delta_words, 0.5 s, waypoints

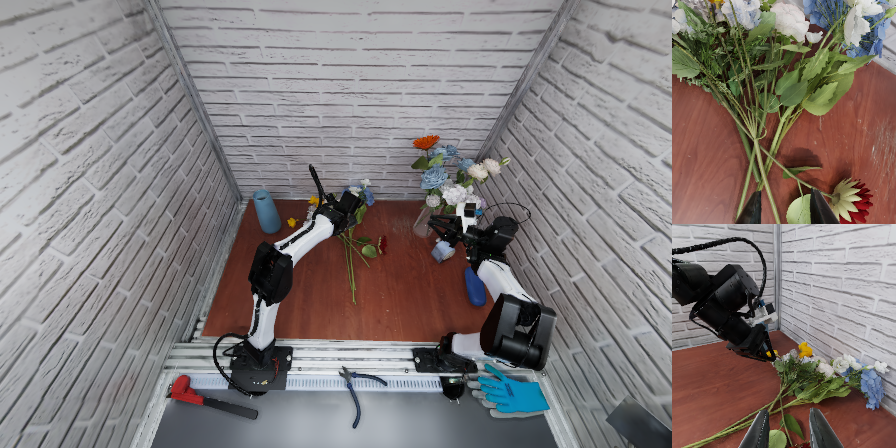R 323 580 481, -87 0 50, 50 -4 86, 20. L 39 724 591, 11 78 62, 88 -37 30, 27. Camera 894, 1 78 63, 100 -1 0

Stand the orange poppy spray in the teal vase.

R left 1 down 8 near 4 tipnear 3 ccw 2 tipleft 1 open 1 L down 72 away 9 tipnear 11 ccw 12 tipleft 4 close 5
